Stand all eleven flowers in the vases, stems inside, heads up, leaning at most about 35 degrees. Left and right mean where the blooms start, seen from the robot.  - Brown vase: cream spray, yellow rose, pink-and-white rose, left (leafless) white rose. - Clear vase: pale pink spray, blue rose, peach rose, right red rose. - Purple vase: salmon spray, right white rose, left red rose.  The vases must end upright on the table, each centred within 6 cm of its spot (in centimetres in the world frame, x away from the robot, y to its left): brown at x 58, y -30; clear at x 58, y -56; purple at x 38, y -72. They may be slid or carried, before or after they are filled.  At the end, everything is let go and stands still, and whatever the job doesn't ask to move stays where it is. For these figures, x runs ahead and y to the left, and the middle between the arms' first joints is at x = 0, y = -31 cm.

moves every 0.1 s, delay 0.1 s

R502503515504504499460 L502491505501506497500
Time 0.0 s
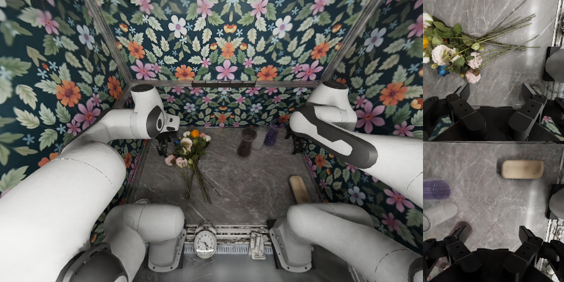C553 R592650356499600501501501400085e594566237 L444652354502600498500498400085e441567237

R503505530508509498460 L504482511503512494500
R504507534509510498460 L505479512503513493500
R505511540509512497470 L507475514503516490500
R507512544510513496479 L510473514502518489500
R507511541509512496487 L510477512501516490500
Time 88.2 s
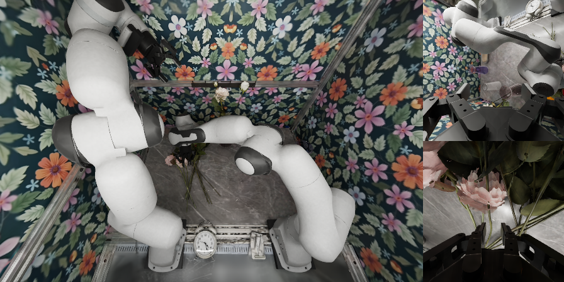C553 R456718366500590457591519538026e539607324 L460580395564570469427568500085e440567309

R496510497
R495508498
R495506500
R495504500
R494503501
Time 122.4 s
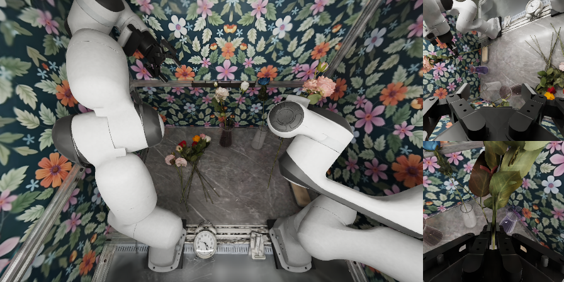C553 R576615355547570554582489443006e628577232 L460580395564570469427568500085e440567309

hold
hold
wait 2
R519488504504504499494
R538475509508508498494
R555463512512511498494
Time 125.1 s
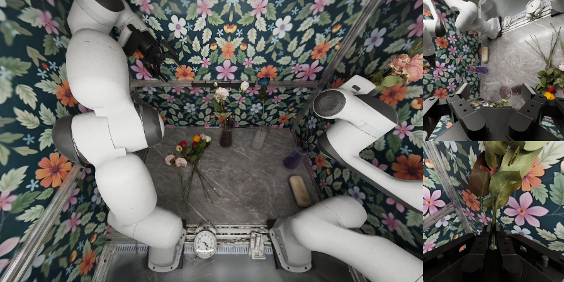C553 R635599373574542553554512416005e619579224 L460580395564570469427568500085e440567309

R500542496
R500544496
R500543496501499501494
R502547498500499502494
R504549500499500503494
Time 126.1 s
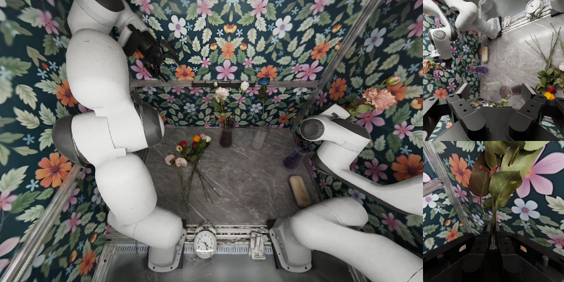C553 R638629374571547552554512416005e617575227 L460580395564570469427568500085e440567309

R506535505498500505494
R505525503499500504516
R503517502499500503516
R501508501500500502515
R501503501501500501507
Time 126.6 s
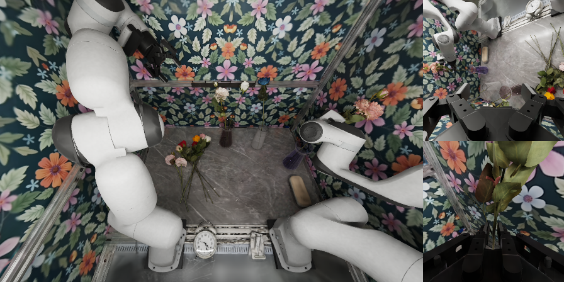C553 R640639376569552550553511416018e617572232 L460580395564570469427568500085e440567309

R501501500
R500501500
R487491490
R473481479
R461476474500499500524
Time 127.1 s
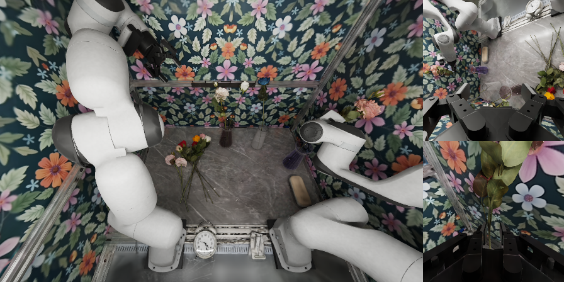C553 R639639376569552551553512416022e617572232 L460580395564570469427568500085e440567309

R456474469499498499524
R461479468499498499521
R459485471498497499512
R457489475498496500500
R455491478497496499500
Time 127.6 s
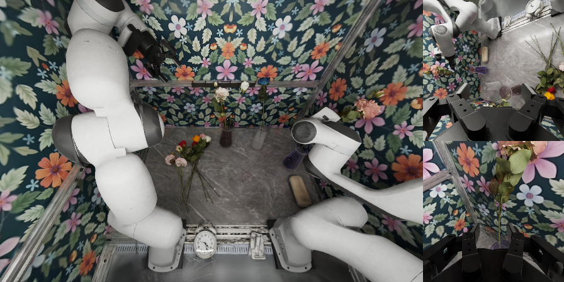C553 R623630371567551555556515418046e617577225 L460580395564570469427568500085e440567309

R454492480497495499500
R453492481497495499500
R454491482497495499500
R454490483497495499500e516502507
R454488484497495499500e515498511
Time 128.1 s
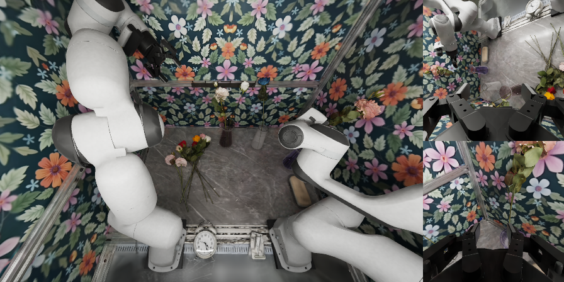C553 R605626368562551560562515423046e620579224 L460580395564570469427568500085e440567309

R456489485497496499500
R467492487496498499500
R473494489496499499500
R477496490496500499500
R479496490496500498500
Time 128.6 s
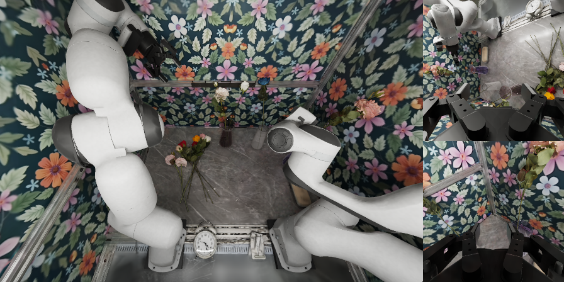C553 R591623367557550565568515428046e622578227 L460580395564570469427568500085e440567309

R480497490497500498500
R483498490497500499500
R486499490497501499500
R488499489497502499500
R489499489497502499500
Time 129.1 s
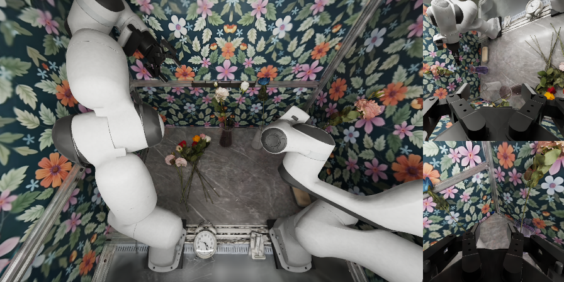C553 R585621366556550566570515430046e622576229 L460580395564570469427568500085e440567309

R489499489497502499500
R489499489497502500500
R492500490497502500500
R495500490498502500500
R498501490498503499500
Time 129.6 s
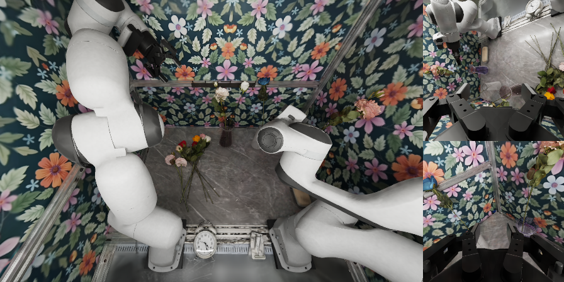C553 R581620366555551567571514431046e621575231 L460580395564570469427568500085e440567309

R499502489498503499500
R499502489498503499500e506500505
R499502490498503499500e507500505
R499501491
R499500495
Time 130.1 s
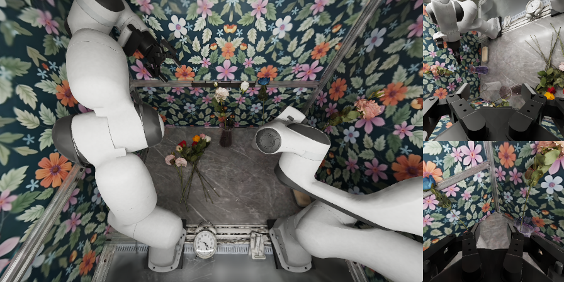C553 R581621365556551565570513430046e622574232 L460580395564570469427568500085e440567309

R500500497
hold
hold
hold
hold
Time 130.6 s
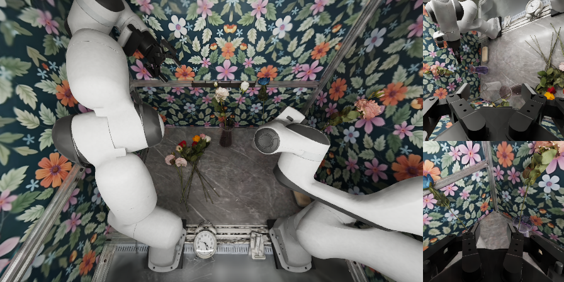C553 R581621364557551564569512429046e622574233 L460580395564570469427568500085e440567309

R499500501499499500500e500499501
R494500504497499501500e496495506
R486501507493498501500e490488513
R475502512488496501500e483481523
R464504518484494501500e475473534
R453507524480493501500e466468545
R443511529476491501500e457465556
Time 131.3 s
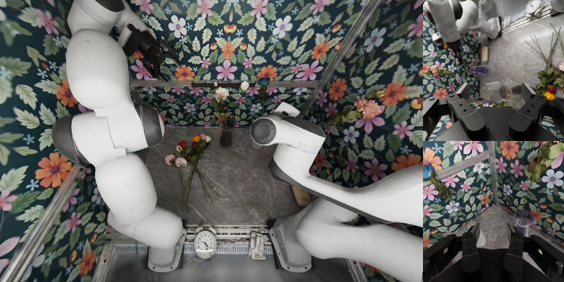C553 R575622365554559560570507429046e619570238 L460580395564570469427568500085e440567309

R434517535474490502500e449465566
R425522540472489503500e442469575
R417529544471487505500e435474582
R410536548470486507500e431483588
R406544550470485508500e428493592
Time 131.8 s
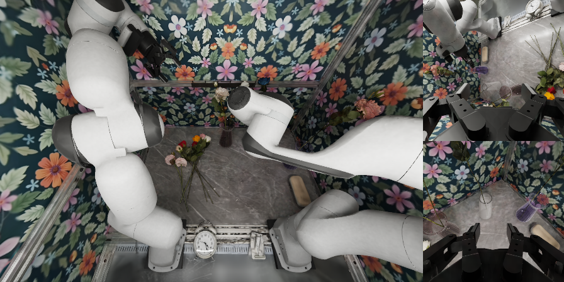C553 R550629373544579542578489439046e603560259 L460580395564570469427568500085e440567309

R404550551470485509500e426504595
R403557551471485510500e426515595
R405562551473485512500e427527592
R408567550475485513500e431537588
R413569548478485515500e436546582
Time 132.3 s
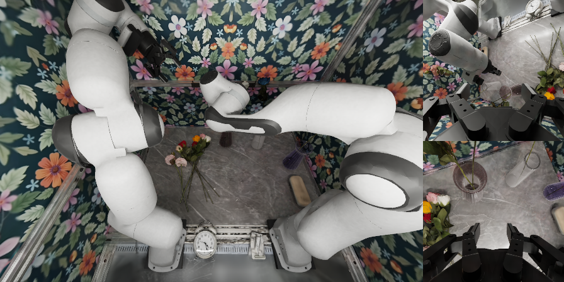C553 R516649384528595513589480459046e579562290 L460580395564570469427568500085e440567309

R419570545480486515500e442553575
R426568542483487516500e449557568
R434565539485489515500e456559560
R443560536488490515500e463558551
R452553533491491514500e470554543
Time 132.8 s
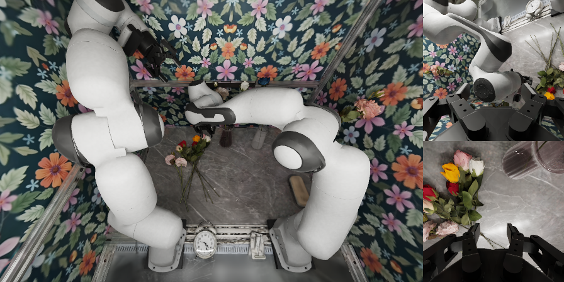C553 R487676391510599488597487478046e559578313 L460580395564570469427568500085e440567309

R461544530493493513500e477548534
R471533528496494511500e484539526
R481520526499496508500e490528518
R491508525502497506500e496517512
R497500522503498504500
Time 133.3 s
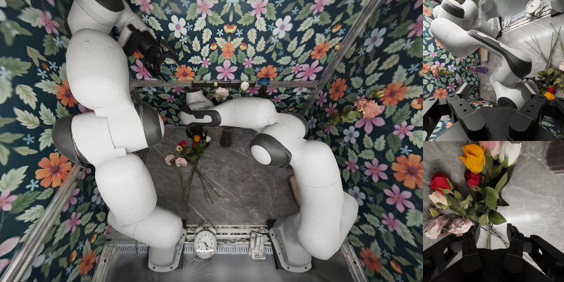C553 R474693394500597477599496485046e551593324 L460580395564570469427568500085e440567309

R501496520503498503500
R502495518503499503500
R504497517503499503500
R505498516503499502500
R504499514502499502500
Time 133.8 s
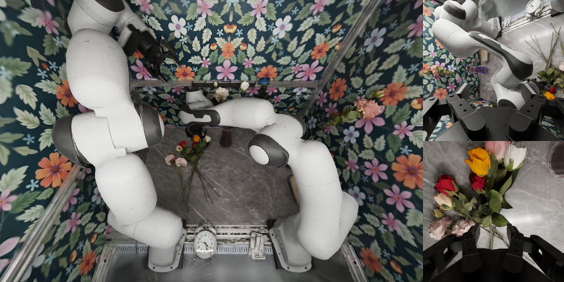C553 R473692396499597478599498486046e550594325 L460580395564570469427568500085e440567309

R503500511
R500501507
R498502503
R498501500
R498501499
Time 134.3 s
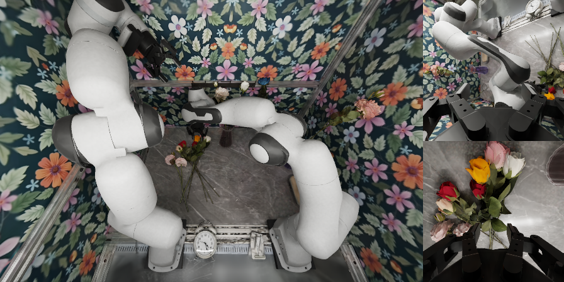C553 R474692400497598479599500486046e551595326 L460580395564570469427568500085e440567309

R499500498
R499499498
hold
hold
hold
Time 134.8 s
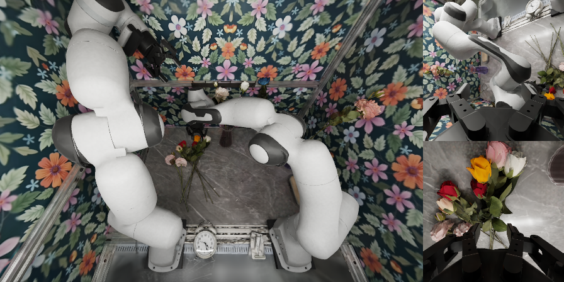C553 R474692399497598479599500487046e551595326 L460580395564570469427568500085e440567309

hold
hold
R498509489502501497473
R495518478504502494473
R495522475505502493477
R495528468506503490486
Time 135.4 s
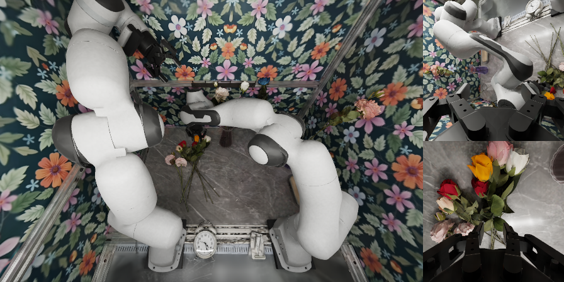C553 R472694397498598480599499486029e550595325 L460580395564570469427568500085e440567309

R498529466507503488495
R501525471507503489500
R501526471507503489500
R501527471508503489500
R502524476507503491500
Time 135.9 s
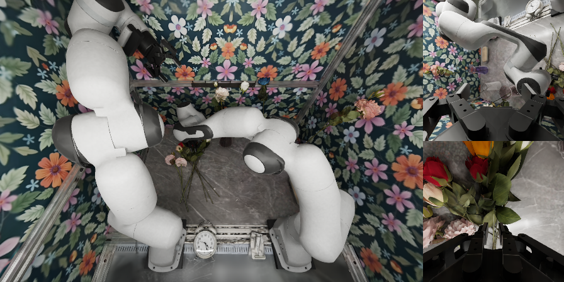C553 R467704385509599486598489484019e544595319 L460580395564570469427568500085e440567309

R502525477507503491500
R503523481506502492500
R504521484506502493500
R505516490505502495500
R507515494504501496500
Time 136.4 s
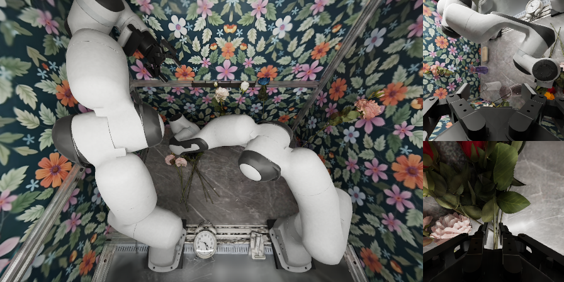C553 R465712376517598490596482481019e539597315 L460580395564570469427568500085e440567309

R508514498504501497500
R509513500503501497500
R508513500503501497500
R508513499503501497500
R507512499503500498500
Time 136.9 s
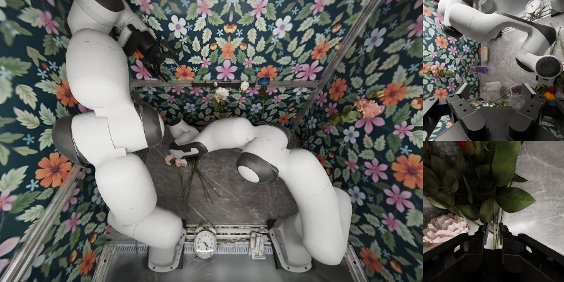C553 R466717375518598491596480480019e538598315 L460580395564570469427568500085e440567309

R507512499503500498500
R507510500503500498500
R507507500503500498500
R506505500502500498500
R506503500502500498500
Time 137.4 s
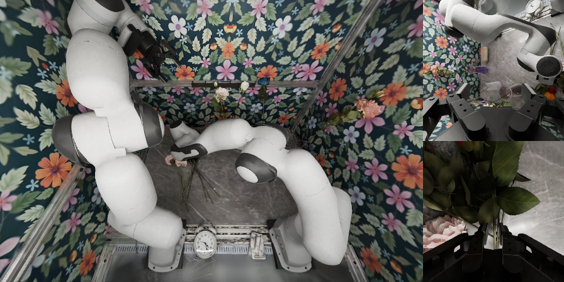C553 R467720374519598492596480480019e538599315 L460580395564570469427568500085e440567309

R506502500502500498500
R505502500502500498500
R505502500502500498500
R505502500
R503502499
R502501499
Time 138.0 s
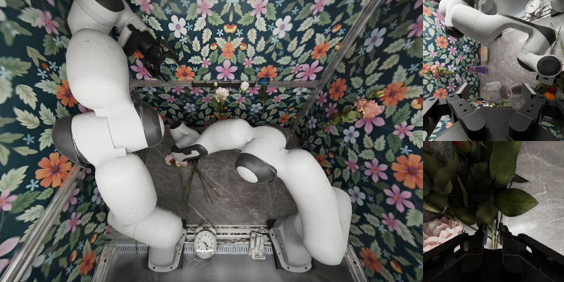C553 R468720375520598493596479480019e537599315 L460580395564570469427568500085e440567309

hold
hold
hold
R500498500
R500498500
R500498500
R500498500
R500498499
R500498499
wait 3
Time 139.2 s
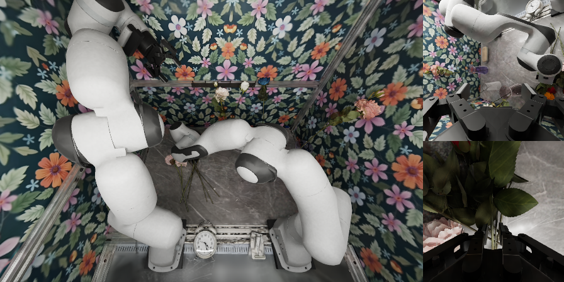C553 R468721375520598494596479479019e537599315 L460580395564570469427568500085e440567309

hold
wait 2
R501500499500500500481
R500499499500500500481
R500500500500500500484
R500501500500500500493
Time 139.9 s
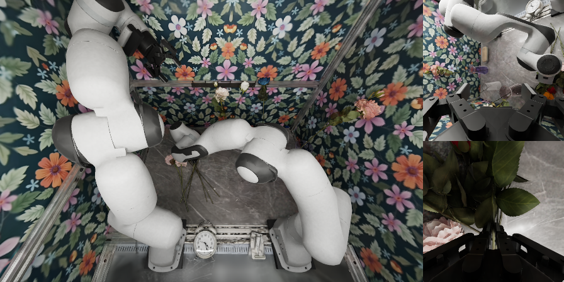C553 R468720374520598494596479479005e538598315 L460580395564570469427568500085e440567309

hold
R500500500
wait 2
R497495512502500500498
R496491523504499500498
R494485535506498499498
R493481544508498499498
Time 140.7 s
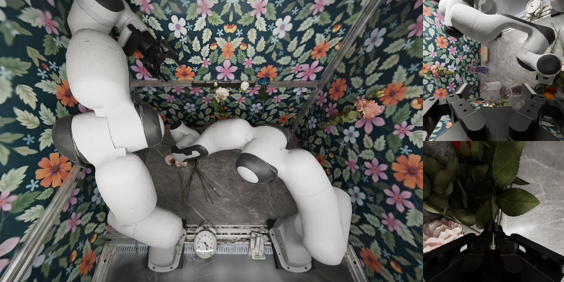C553 R468719376520598495596479480002e538598315 L460580395564570469427568500085e440567309

R493476546510498498498
R494473545512498497498
R495466536515498496498
R495458527518498496498
R502448515520497497498
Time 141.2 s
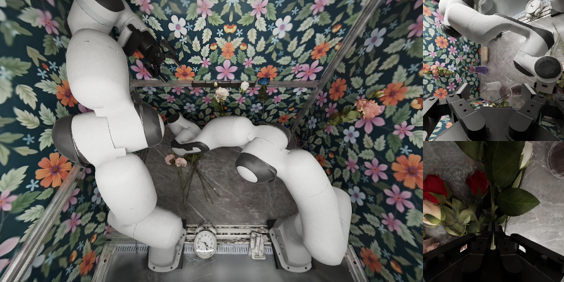C553 R467709391521597511596482479002e538597314 L460580395564570469427568500085e440567309

R508439507521496498498
R522432499520496499498
R535429494519495500498
R543427491517495501498
R547427489517495502498
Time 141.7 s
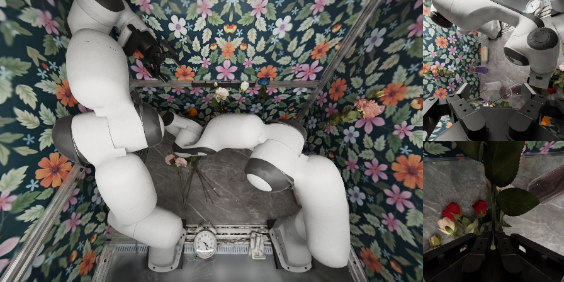C553 R469686396522590538597484481002e543585304 L460580395564570469427568500085e440567309

R548427487516495502498
R547428486516494502498
R546429485516494502498
R544429486516494503498
R544430488516494503498
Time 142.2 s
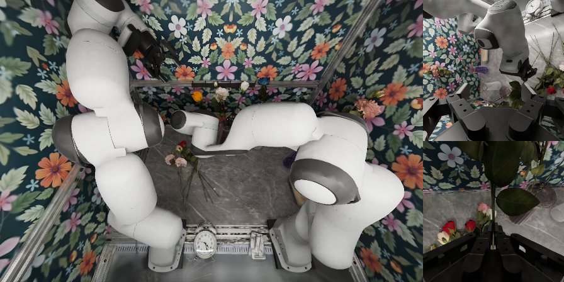C553 R483659393518578560598489485002e563567292 L460580395564570469427568500085e440567309

R544430490516494503498
R547432499518494503498
R549434508520494502498
R552438518521493502498
R554440525522493502498
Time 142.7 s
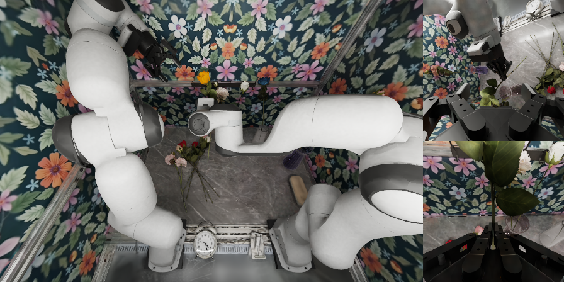C553 R497633393509561579600494493002e586559283 L460580395564570469427568500085e440567309

R540459520515495502498
R527477513508498502498
R513490506503500502498
R504495504
R502496506
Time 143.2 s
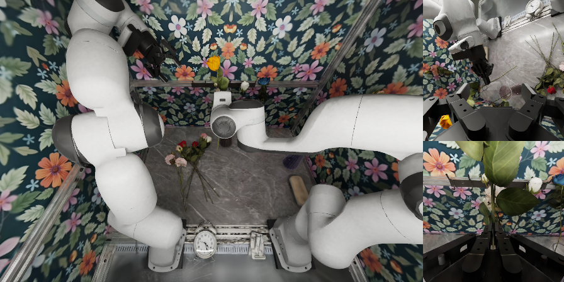C553 R508621397503548587600496498002e599558278 L460580395564570469427568500085e440567309

R502495507
R502495507
R502495506
R502495506
R501496505
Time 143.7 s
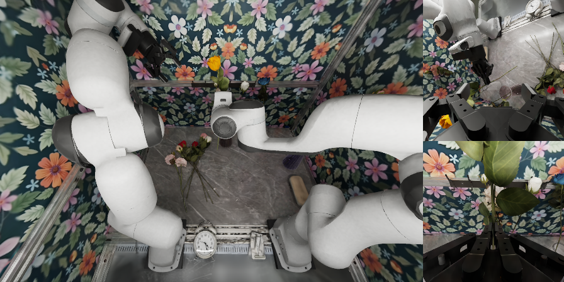C553 R509621398504548588600497498002e599558278 L460580395564570469427568500085e440567309

R500498503
R499499502
hold
hold
R499502500
R499502500
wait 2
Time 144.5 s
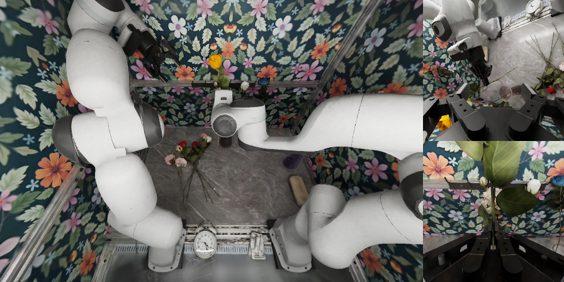C553 R509620399504548588600497497002e599558278 L460580395564570469427568500085e440567309

hold
hold
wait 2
R513482509508497500498
R526464518515495500498
R539450525520493502498
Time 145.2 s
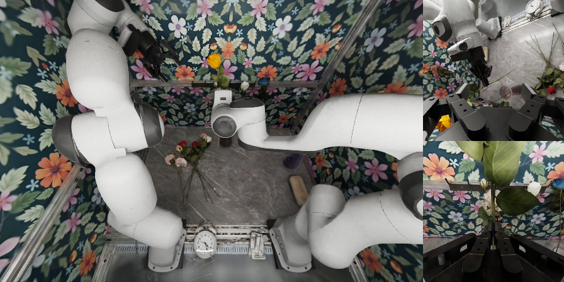C553 R510618400503544590600495498002e600558278 L460580395564570469427568500085e440567309

R547444525522491503498
R546451522520491504498
R542463518517492504498
R528487517510494504498
R515506517505496503498
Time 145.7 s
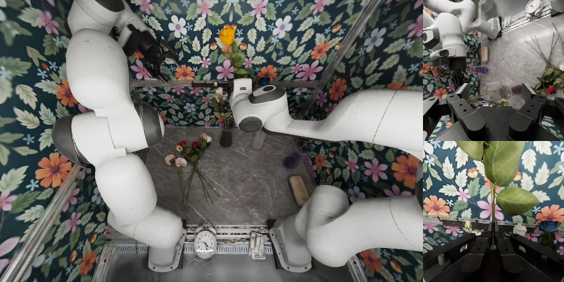C553 R524599413495516599600494506002e606559275 L460580395564570469427568500085e440567309

R504525515501497503498
R498537514500498503498
R496547509
R496552505
R497541501
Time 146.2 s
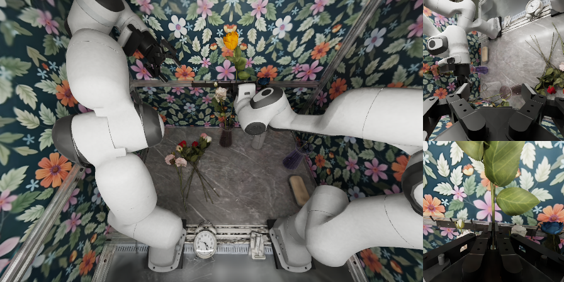C553 R527607419492513599599495509002e603559278 L460580395564570469427568500085e440567309

R500540498
R501540497
R503534497
R503538497
R502541497500501503498
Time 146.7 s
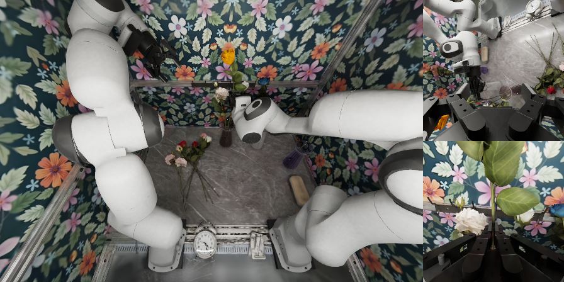C553 R526622420491515598599495510002e597558282 L460580395564570469427568500085e440567309

R501540497500501503498
R502544498499501503498
R503545500498501504498
R504542502498502505498
R506543505496502506498
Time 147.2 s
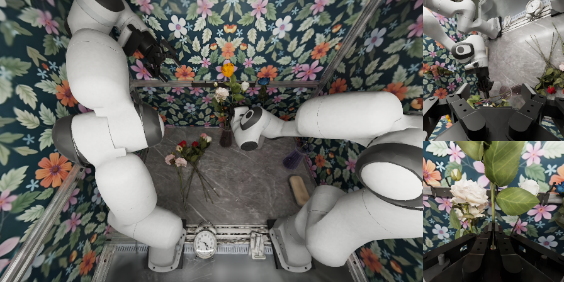C553 R526638420490518598599497510002e590559287 L460580395564570469427568500085e440567309

R507544507495501507498
R506536507495501506498
R506534508494501506498
R504532509493500506498
R502522508495500505520
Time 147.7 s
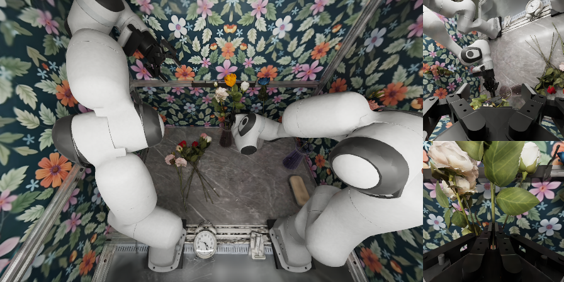C553 R529653421491523597600503509002e582561292 L460580395564570469427568500085e440567309

R501514507496500504520
R500506505498500503517
R499502503498500503509
R500501501498500503500
hold
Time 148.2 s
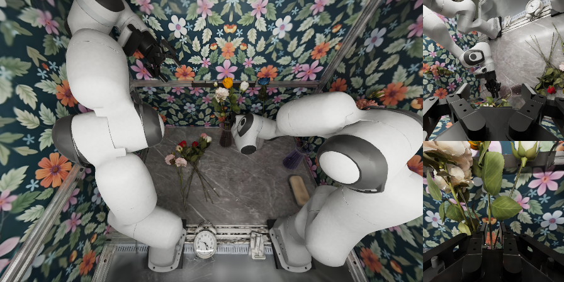C553 R529657423490525596599506508022e579562294 L460580395564570469427568500085e440567309

R503497486
R504493471
R506489459
R504484447500499500524
R503479441501499500524
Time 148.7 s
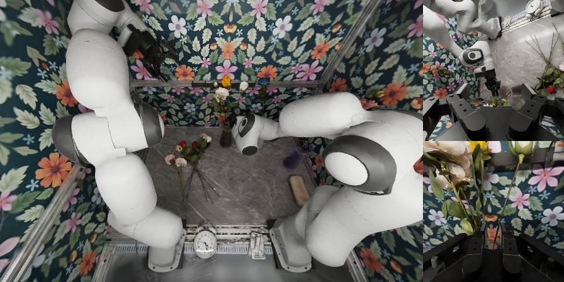C553 R529658419489527596599508509024e582561292 L460580395564570469427568500085e440567309

R503476439502499499521
R502474438503499499512
R500474439503499499500
R500475441503499499500
R502479452503500499500
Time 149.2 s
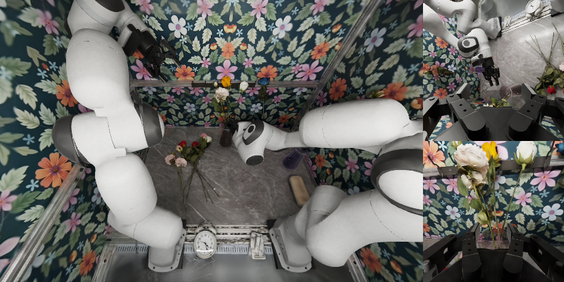C553 R526651402484528595599509514046e595559282 L460580395564570469427568500085e440567309

R503482458503500498500
R505485463503501498500
R505487466502501498500
R505489469502501498500
R505490473502501498500
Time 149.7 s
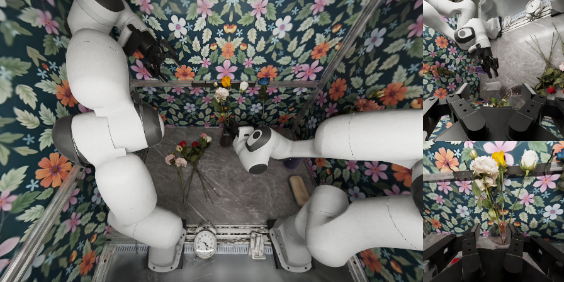C553 R523646390481528594598510517046e605559275 L460580395564570469427568500085e440567309

R506491477503501498500
R506492479503502498500
R507493481503502498500
R506494481502502498500
R506494481502502498500
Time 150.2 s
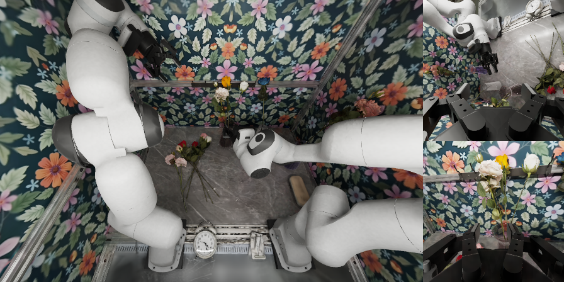C553 R522644385479527594598510519046e609559272 L460580395564570469427568500085e440567309

R507494483502502498500
R508495486502502498500
R509497488502503497500
R509498490502503497500
R508498491502503497500
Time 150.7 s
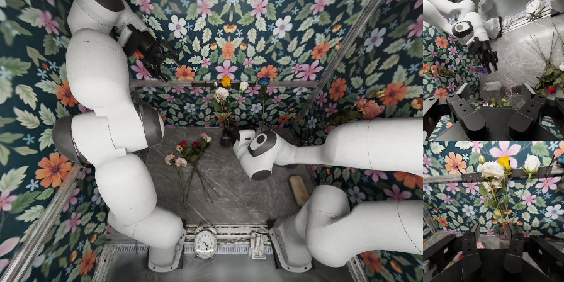C553 R521643383479527594598510519046e611560271 L460580395564570469427568500085e440567309

R508498491502503498500
R507498491502502498500
R505498493
R503498496
R502499499
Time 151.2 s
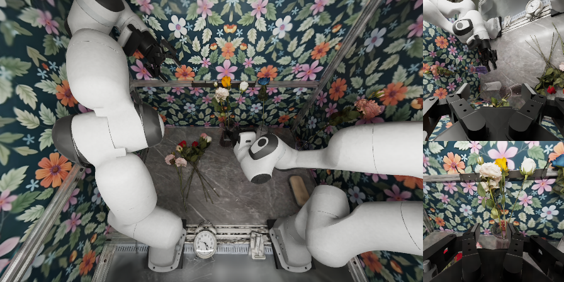C553 R523643381481526595598507517046e613560269 L460580395564570469427568500085e440567309

R500499501
R499500502
R498501502
R498501502
R498501502
R498501502
R498501502
R498501502
R498501502
R498501502
R498501502
R498501502
